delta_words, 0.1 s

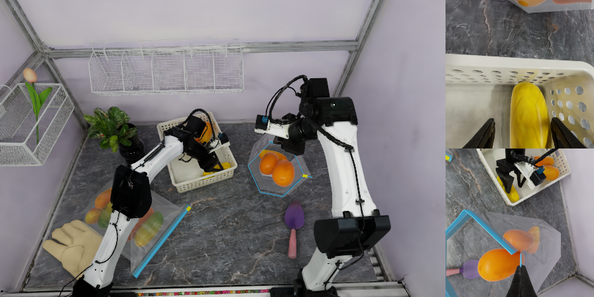R 158 566 488, -38 84 38, 21 -33 92, 1. L -25 821 593, 62 78 6, 33 -19 -92, 57. Camera 875, 0 77 63, 100 1 0

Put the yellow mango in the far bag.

R right 0 close 1 L left 11 down 12 away 9 tipleft 1 close 1
